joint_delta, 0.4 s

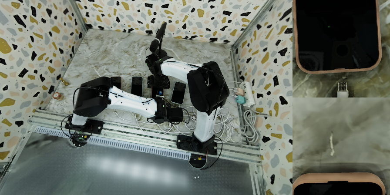R joints 41 115 78 -48 4 36, 303 -62 14, 13 0 -99, 9 -100 1, 76. L joints -79 122 84 -49 -28 -82, 149 -80 14, 47 3 -88, 6 -100 0, 9. Camera -98 -57 701, 42 7 -91, 17 -99 0

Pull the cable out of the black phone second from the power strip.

R493520491533514497489 L456493506472591485491
